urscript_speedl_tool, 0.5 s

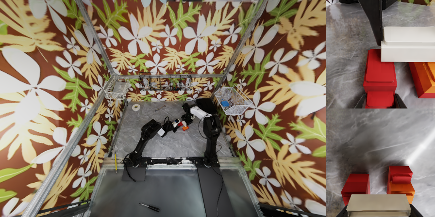R 220 853 498, -6 100 -3, 49 0 -87, 63. L 156 904 499, 82 35 46, 49 -1 -87, 31. Camera 922, -1 77 64, 100 2 0

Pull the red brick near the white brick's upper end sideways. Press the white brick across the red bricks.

speedl(in_tool([-0.010, 0.003, 0.013, 0.00, 0.00, 0.00]), a=5) # right
rq_move(192) # right
speedl(in_tool([0.002, 0.000, 0.000, 0.00, 0.00, 0.00]), a=5) # left
rq_move(255) # left
